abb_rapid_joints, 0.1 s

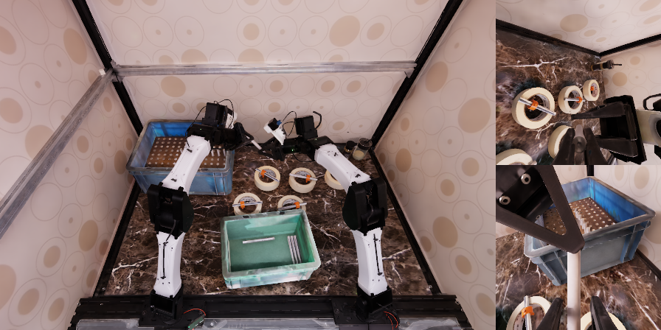R joints 19 129 118 -26 -50 -21, 511 5 221, 23 89 -39, 94 -31 -16, 25. L joints -15 125 128 -44 36 -37, 527 57 260, 42 -73 -53, -13 -63 77, 11. Camera -126 66 886, 64 0 -77, -1 -100 0
T_ROB_R: MoveAbsJ [19.1,129.1,117.9,-26.3,-50.4,-20.9], vmax, fine, tool0;
T_ROB_R: g_MoveTo 25.4;
T_ROB_L: MoveAbsJ [-15.4,125.5,127.9,-43.7,36.5,-37.0], vmax, fine, tool0;
T_ROB_L: g_MoveTo 11.0;

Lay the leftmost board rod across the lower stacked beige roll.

T_ROB_R: MoveAbsJ [19.2,128.4,116.7,-25.6,-50.2,-20.5], vmax, fine, tool0;
T_ROB_R: g_MoveTo 0.0;
T_ROB_L: MoveAbsJ [-15.3,125.4,127.9,-43.7,36.4,-37.0], vmax, fine, tool0;
T_ROB_L: g_MoveTo 0.0;
